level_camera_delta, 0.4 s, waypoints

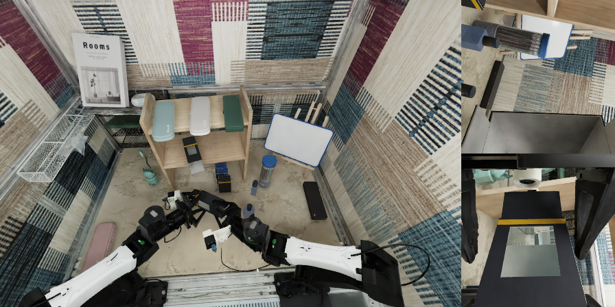R -53 660 293, -74 13 66, 0 -98 20, 61. L -107 671 325, 75 15 64, 0 -98 22, 92. Camera 900, 0 77 64, 100 0 0

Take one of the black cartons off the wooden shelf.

R500500500500500500498 L502494502501501501491
